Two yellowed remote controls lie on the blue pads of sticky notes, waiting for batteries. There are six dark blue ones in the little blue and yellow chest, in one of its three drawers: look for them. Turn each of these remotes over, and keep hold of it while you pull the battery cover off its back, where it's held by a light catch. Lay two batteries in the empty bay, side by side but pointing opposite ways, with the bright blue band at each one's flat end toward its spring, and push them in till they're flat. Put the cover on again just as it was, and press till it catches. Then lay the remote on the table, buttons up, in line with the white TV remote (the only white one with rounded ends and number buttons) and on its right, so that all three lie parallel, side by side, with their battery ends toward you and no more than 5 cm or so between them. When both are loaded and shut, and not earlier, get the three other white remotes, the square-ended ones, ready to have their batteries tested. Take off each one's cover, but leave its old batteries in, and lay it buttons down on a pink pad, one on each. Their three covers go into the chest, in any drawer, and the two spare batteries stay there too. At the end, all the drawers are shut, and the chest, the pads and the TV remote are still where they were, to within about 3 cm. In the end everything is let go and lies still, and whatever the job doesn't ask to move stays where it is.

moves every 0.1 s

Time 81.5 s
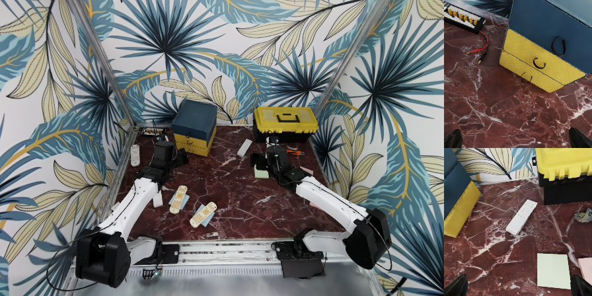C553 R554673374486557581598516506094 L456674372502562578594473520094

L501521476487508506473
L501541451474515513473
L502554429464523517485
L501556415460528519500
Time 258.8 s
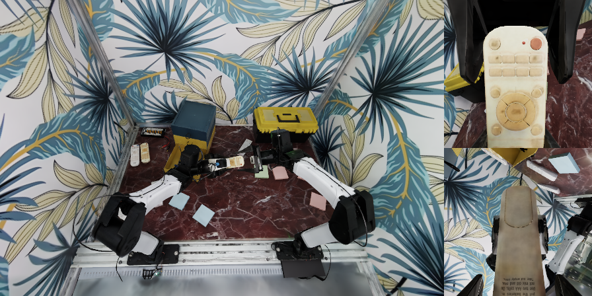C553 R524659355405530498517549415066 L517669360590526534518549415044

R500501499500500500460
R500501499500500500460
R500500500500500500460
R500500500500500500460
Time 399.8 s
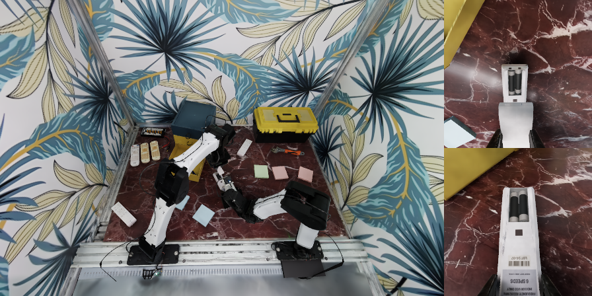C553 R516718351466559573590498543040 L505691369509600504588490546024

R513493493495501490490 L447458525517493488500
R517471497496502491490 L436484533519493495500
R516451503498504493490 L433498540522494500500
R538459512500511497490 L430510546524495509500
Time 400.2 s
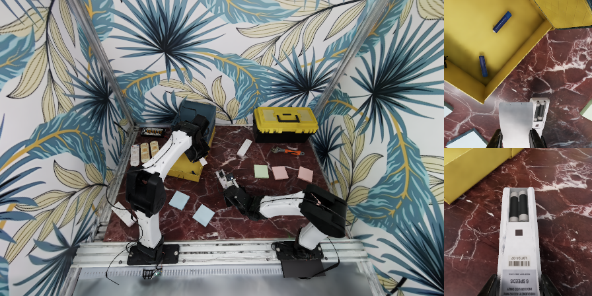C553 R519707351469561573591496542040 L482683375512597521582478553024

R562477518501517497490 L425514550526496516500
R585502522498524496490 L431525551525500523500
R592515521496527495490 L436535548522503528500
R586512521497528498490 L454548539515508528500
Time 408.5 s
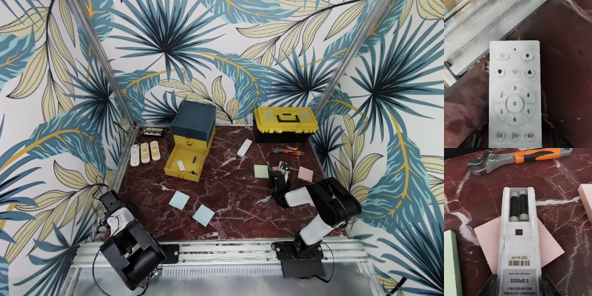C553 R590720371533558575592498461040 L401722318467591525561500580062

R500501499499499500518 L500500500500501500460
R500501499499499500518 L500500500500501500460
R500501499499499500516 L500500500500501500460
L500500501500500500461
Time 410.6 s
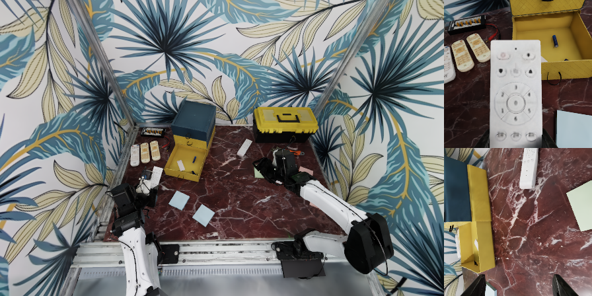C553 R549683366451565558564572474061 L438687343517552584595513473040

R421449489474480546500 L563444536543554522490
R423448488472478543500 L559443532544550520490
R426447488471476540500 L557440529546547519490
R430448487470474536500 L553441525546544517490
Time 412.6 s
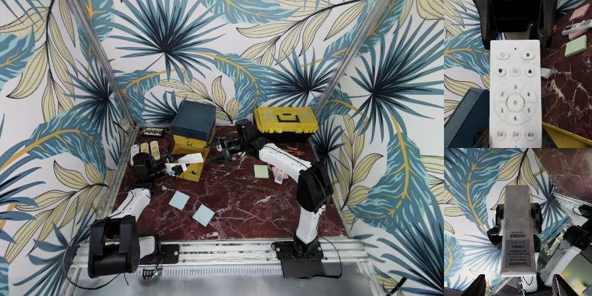C553 R492659362405522477532571438061 L473668364581513557532573439040

L501498499
hold
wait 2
R491499500501499503500
R483498499503499505500
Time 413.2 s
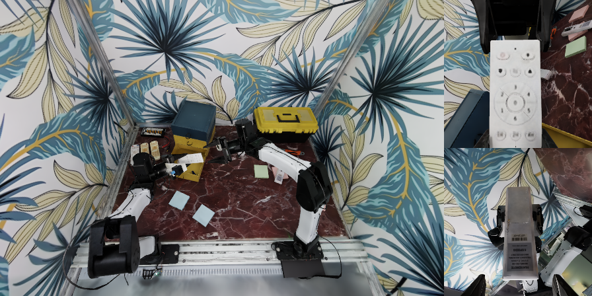C553 R491659363405521477531572438061 L473668364581513557531573439040

R476501496502499504500
R473504492
R478505491499499500500
R484505493
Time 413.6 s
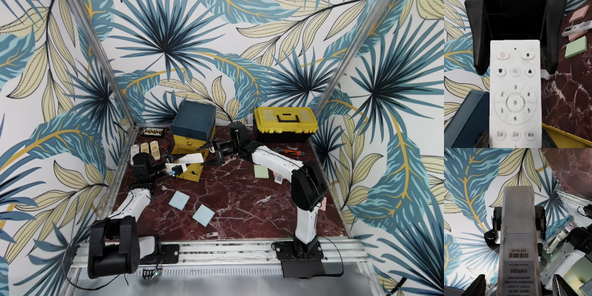C553 R484660360405518474531573439061 L473668363581513557531573439040

R491503498
R495500500
R497501501
R497501500
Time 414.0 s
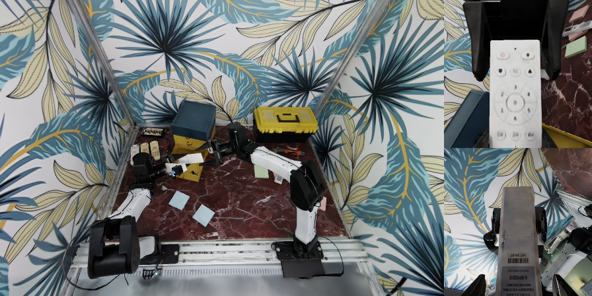C553 R483660360405518474531573439061 L473668363581513557531573439040

R497501500
R498502500
R498501499
R498501499
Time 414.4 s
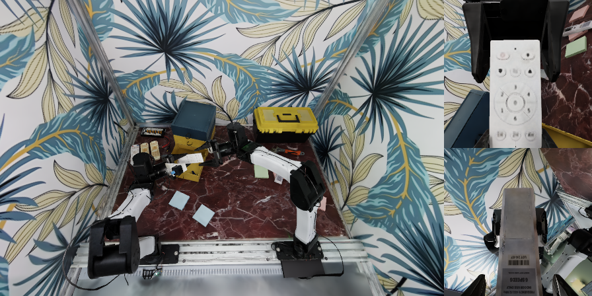C553 R482661360405519475530573439061 L473668363581513557531573439040

hold
hold
hold
hold
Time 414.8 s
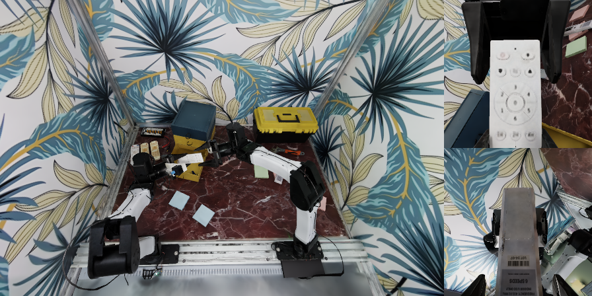C553 R482661360405519475530573439061 L473668364581513557531573439040

R501501500500499500460
R501501500500499500460
R501501500500499500460
R501501500500499500461
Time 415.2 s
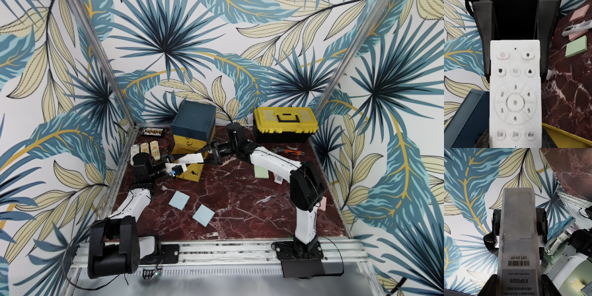C553 R482661360405519475530573439040 L473668364581513557531573439040

R501501500500499500461
R501501500500499500461
L500500500499501500523
L500500499499501500523
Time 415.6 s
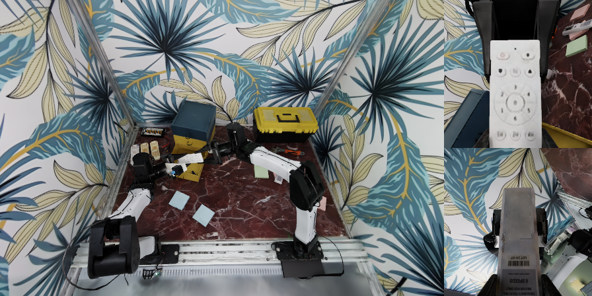C553 R482661360405519475531573439040 L473668364581513557531573440051

L500500499499501500521
R501497499
R501494499
R501493499
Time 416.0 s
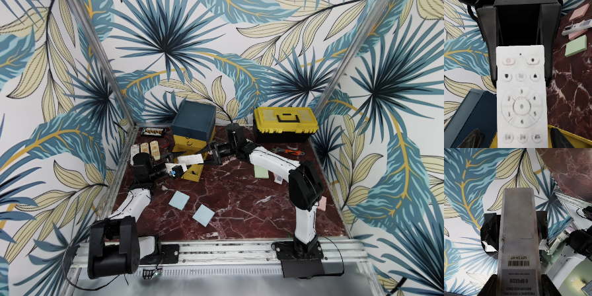C553 R482663360405520474532572438040 L473668363581513557531573439062

R501493499 L491505485493502497500
R501494499 L480510470487504495500
R505506506518509496490 L477504473472498490500
R510519513535518491490 L483501480458493485500
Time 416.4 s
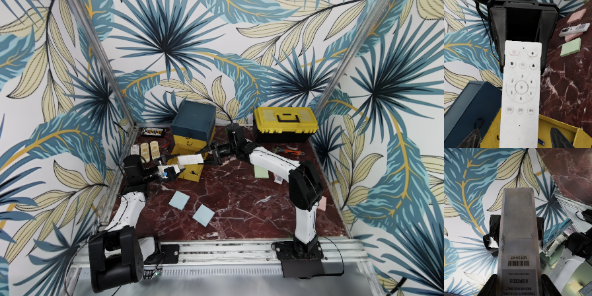C553 R482664361405522478531576442040 L466667358580516557536564432062

R519532512549523484490 L502501493442488481470
R526536507556524478490 L514503503432483479470
R530534504559520473490 L522511506426478482483
R534534504560518469490 L524519507424474486500
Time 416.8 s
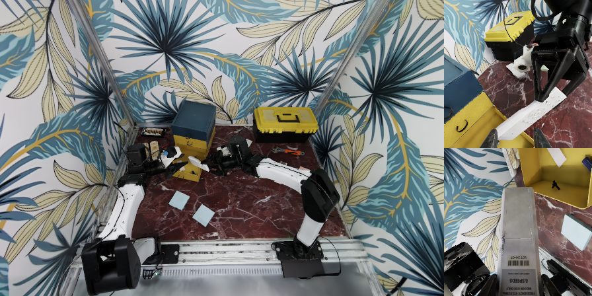C553 R490677358411544510541588476040 L473661359580531552550514415032

R538535507559514466490 L521528507425469492500
R542536507558512463490 L520532506427466498500
R545535509556510460490 L518537504431463504500
R547532509555509458490 L517539504435462509500
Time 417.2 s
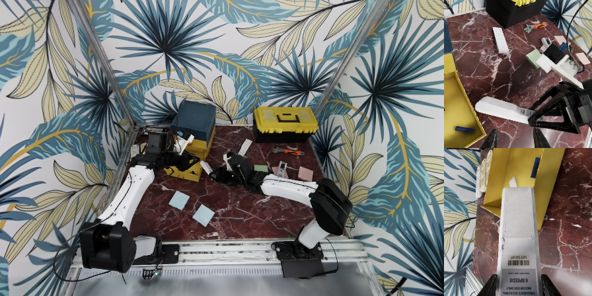C553 R501692355431561539570569517040 L484664362571558540568461438032

R546532509553507457490 L514543504442460515500
R545532509550505456490 L512545504448460520500
R539535506544503459490 L510548503455460524500
R532540504538502462490 L508549503461461528500
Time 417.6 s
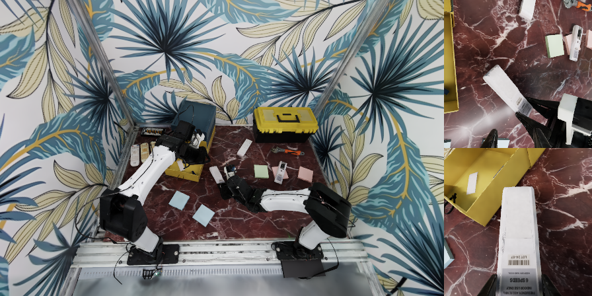C553 R511706352454562564588522542040 L494674364550583524587452484032

R519542503525502475490 L507552503467462530500
R509538501514502486490 L507554504473463532500
R505522504508504496490 L507560504479465532500
R504512504505504500490 L508564505483467532500
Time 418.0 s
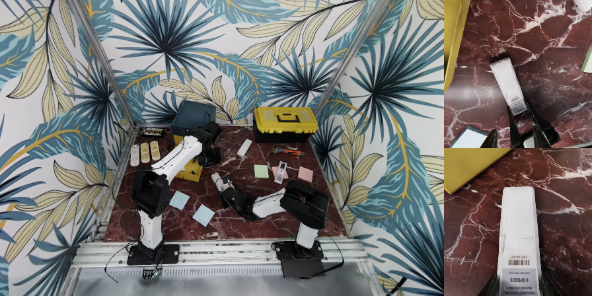C553 R514720351463562569588501547040 L503688367523597510595475521032

R507508502504505500490 L509571506487471527500
R509508501503505499490 L509575506490474522500
R511508500502505498490 L500566500492483516500
R511507500502505497490 L495553498495490511500
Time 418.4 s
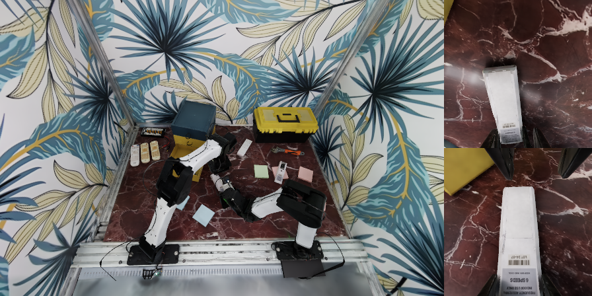C553 R513721351462561569588502547040 L508708368505600500591495540032

R512506499502505497490 L492531500498495507500
R512507499502505497490 L491521499499497506500
R512507499502505497490 L490517498499498507500
R512506500502505497490 L489517497498498507500
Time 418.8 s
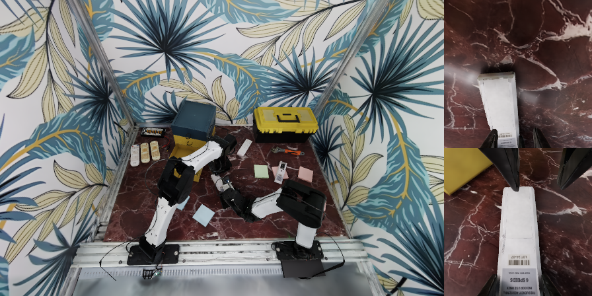C553 R513721351463561570589501546040 L509710369506600502590494542032

R510506500502504498490 L488517496498498508500
R508505500501503498490 L488517495497498508500
R506505499 L489516496497499507500
R504504498 L492513496498499505500
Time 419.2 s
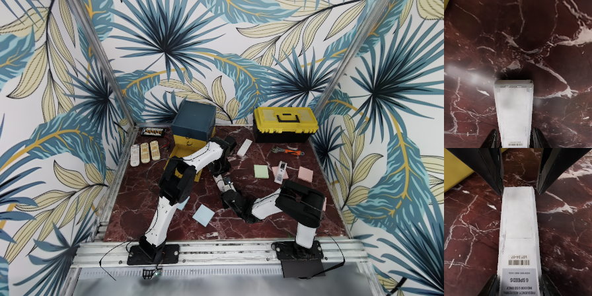C553 R515722352466559573590498544040 L507713368502600500590498543032

R502504498 L494506496498500503500
R502504498 L497501498
R501504498 L500498500
R501503498 L500498500
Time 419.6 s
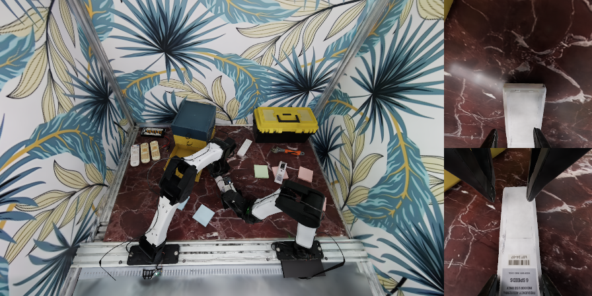C553 R515722352466559573590499543040 L506715367499600499590501544032

R501503498 L501498500
R501503498 L501498501
R501503498 L501498501
R501503498 L501498501
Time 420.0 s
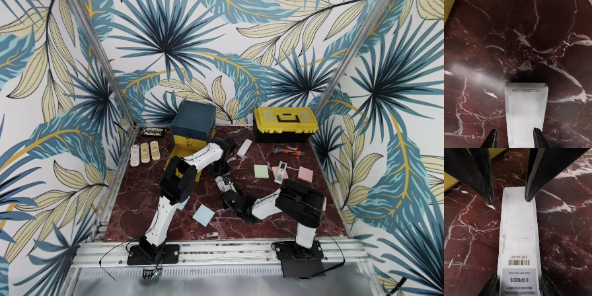C553 R515722352466559573590499543040 L506715367499600499590501544032

R501503498 L502498501
R501503499 L502498502
R501503499 L502498502
R501503499 L501499501
R501503499
R501503499
R501503499
R501503499 L504504499497500498500
R501503499 L508507500494500497500
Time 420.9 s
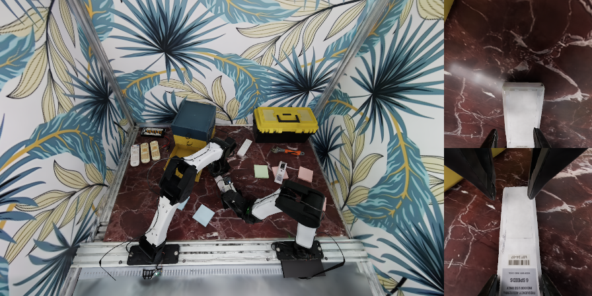C553 R515722352466559573590499543040 L507714367500600499590501544032

R501503499 L508512501495500497500
R501502499 L506516501497500498500
R501502499 L500513499
R500502499 L499511499498500499500
